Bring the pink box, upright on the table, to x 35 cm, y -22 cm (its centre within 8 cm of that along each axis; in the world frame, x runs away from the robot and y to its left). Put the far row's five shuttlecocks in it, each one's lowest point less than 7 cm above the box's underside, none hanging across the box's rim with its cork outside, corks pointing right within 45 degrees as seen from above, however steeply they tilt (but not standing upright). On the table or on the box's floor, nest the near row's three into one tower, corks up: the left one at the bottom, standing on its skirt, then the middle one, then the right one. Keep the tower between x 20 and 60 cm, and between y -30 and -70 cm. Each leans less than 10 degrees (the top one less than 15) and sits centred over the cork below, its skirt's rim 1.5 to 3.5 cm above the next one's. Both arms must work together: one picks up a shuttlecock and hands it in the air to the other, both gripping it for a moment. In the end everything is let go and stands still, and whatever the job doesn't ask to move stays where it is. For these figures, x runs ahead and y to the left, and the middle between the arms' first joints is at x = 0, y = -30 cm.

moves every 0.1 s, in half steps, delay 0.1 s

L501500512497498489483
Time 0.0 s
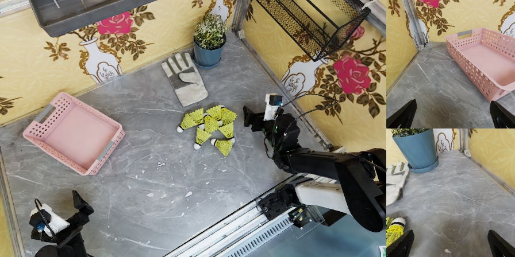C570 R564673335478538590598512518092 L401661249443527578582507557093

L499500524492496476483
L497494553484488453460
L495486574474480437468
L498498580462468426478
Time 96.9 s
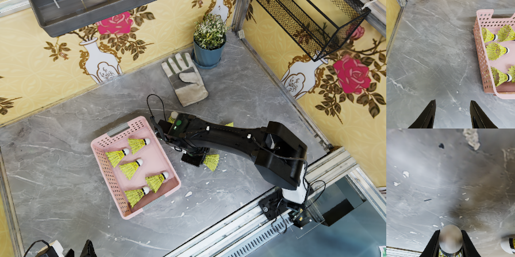C570 R510680287523597489540501592026 L429647221465568565588500548044

R494352529511498522500
R510406516507498513500
R518452505
R520478497
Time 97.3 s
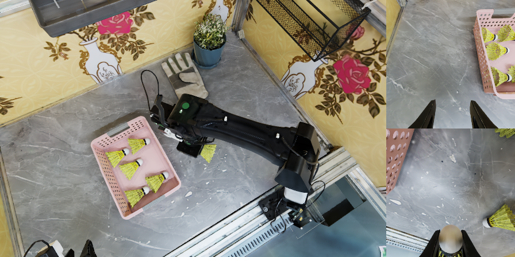C570 R506662291511599494542501591026 L429647221465568565588500548044

R513482498
R509482500
R506484501
R505486503
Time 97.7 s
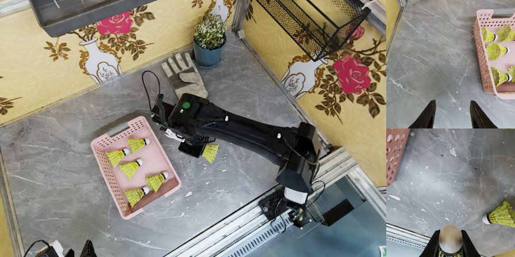C570 R508661291513599493541501591026 L429647221465568565588500548044

R503490504
R503496504
hold
R502504501
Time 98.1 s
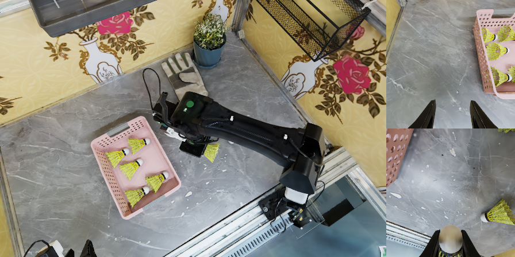C570 R508659291511599494540501592026 L429647221465568565588500548044

R500504500
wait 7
R500498504506500505500
R500494509513500514500
R499482520531504532500
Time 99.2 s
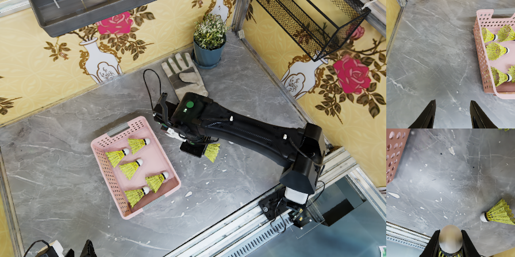C570 R509660291512599495540500592026 L429647221465568565588500548044

R491464534547506552500
R483450545561510568500
R469444558567512578500
R460450567567518583500
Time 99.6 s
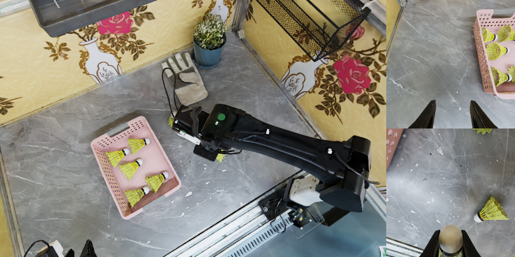C570 R516657292494599513542490590026 L429647221465568565588500548044

R453452572568520585500
R451452576566526589500
R451442580568530594500
R452432583566532598500
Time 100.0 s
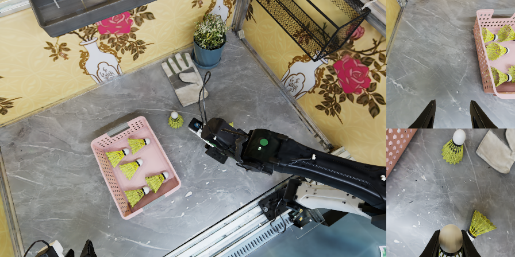C570 R518658298466584542554480582026 L429647221465568565588500548044

R454420584566534602500
R457408581563534603500
R463398580561536607500
R466392568552530595500
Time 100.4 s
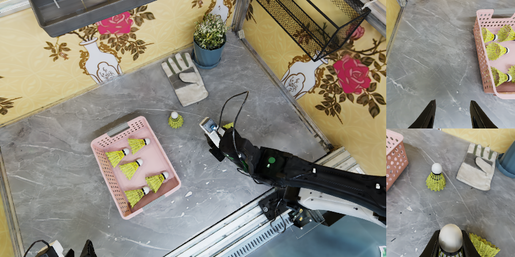C570 R517660306449555566570482569026 L429647221465568565588500548044

R471394555542524583500
R480404539532518564500
R484414526522512548500
R487430516515508535500
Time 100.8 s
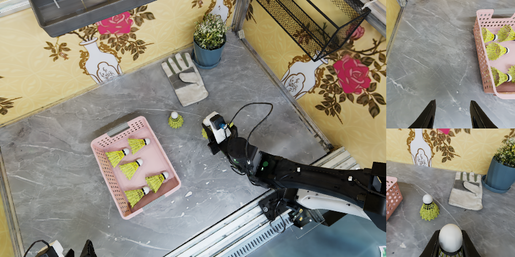C570 R514654312445529578580492559026 L429647221465568565588500548044

R492450511511504526500
R491462509508502520500
R492468507506502519500
R495474506506502514500
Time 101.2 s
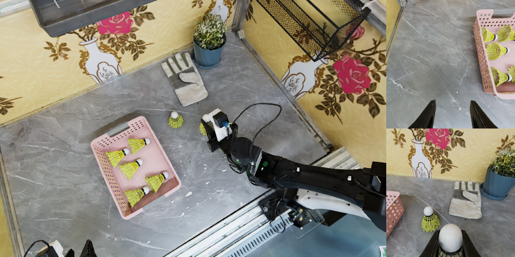C570 R513650313444522580582496558026 L429647221465568565588500548044

R495480504503502511500
R498484504503500508500
R499492502
R497496501
